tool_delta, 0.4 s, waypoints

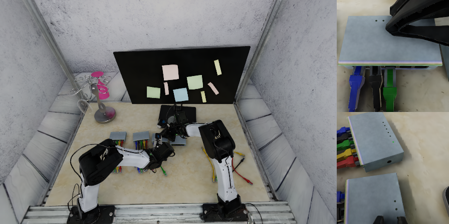R -45 839 566, -77 60 19, 22 -2 98, 12. L -61 855 471, 2 68 73, 100 1 -3, 6. Camera 877, 0 74 67, 100 1 0

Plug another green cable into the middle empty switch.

R488495505502497504499 L501500503500499500494
